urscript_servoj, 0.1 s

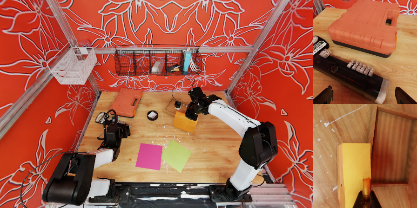R joints 22 106 87 -49 -2 -46, 403 -132 136, 35 19 -92, 88 -39 26, 8. L joints -5 82 17 36 -10 -6, 354 302 76, 88 10 -47, 12 -99 2, 87. Camera -60 63 790, 65 0 -76, 0 -100 -1
servoj([0.3907, 1.8444, 1.5250, -0.8568, -0.0376, -0.8007]) # right
rq_move(231) # right
servoj([-0.0951, 1.4309, 0.3026, 0.6293, -0.1781, -0.1014]) # left
rq_move(0) # left

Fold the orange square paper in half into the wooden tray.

servoj([0.3947, 1.8629, 1.6823, -0.8685, 0.0847, -0.8174]) # right
rq_move(255) # right
